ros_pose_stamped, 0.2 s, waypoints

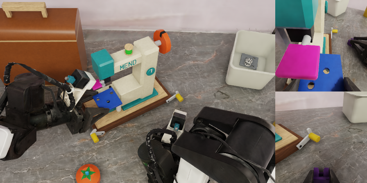R 337 -143 27, 93 -34 -16, -34 -94 2, 21. L 348 73 114, 51 -78 -36, -84 -54 1, 58. Camera -29 0 681, 59 -4 -81, -2 -100 4
right_pose: {position: {x: 0.3371, y: -0.1430, z: 0.0272}, orientation: {x: 0.751, y: -0.126, z: 0.637, w: 0.118}}
right_gripper: {position: 0.0207}
left_pose: {position: {x: 0.3479, y: 0.0731, z: 0.1145}, orientation: {x: 0.726, y: -0.391, z: 0.495, w: 0.274}}
left_gripper: {position: 0.0576}

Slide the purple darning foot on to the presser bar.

right_gripper: {position: 0.0072}
left_gripper: {position: 0.0475}
